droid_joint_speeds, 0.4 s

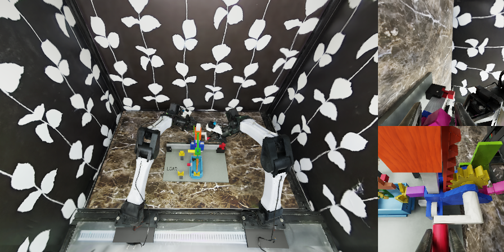R joints 16 118 92 -49 -48 -66, 394 -66 134, -1 77 -64, 100 -1 -4, 16. L joints -16 144 118 -27 63 -40, 508 7 117, 3 -94 -35, 0 -35 94, 37. Camera -124 59 883, 63 0 -77, 1 -100 1

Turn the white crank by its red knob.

[-0.02, 0.24, 0.24, -0.13, -0.04, -0.02, 0.86, 0.00, 0.00, 0.00, 0.00, 0.00, 0.00, 0.59]
